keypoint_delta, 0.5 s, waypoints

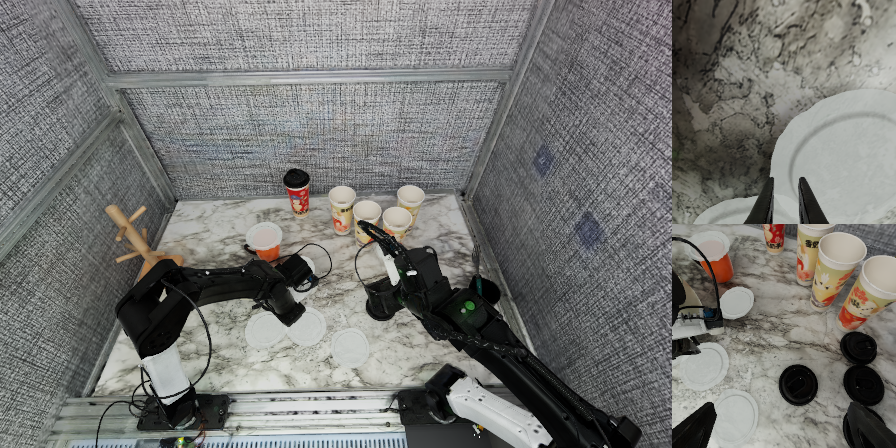R 104 640 389, -33 65 68, 90 -1 44, 93. L -142 854 405, 10 99 9, 72 -1 -70, 17. Camera 874, -1 75 66, 100 2 0

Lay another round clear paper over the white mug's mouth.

R500500500496500498504500502 L501514501483500510508500486
